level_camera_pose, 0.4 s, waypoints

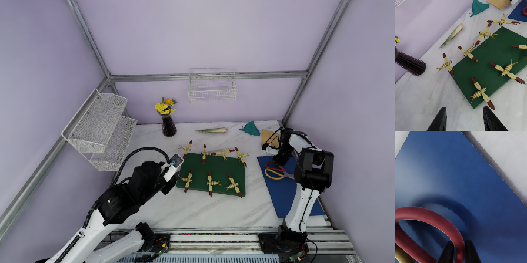R 438 855 482, -2 100 -4, 68 4 73, 10. L -116 577 309, 39 55 74, 71 33 -62, 40. Camera 884, -3 75 66, 100 3 0
R610714371498600496568504573010 L471644327539555574571533438040

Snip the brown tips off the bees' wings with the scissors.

R605692370467594500587531539000 L473643328537558573566539436039
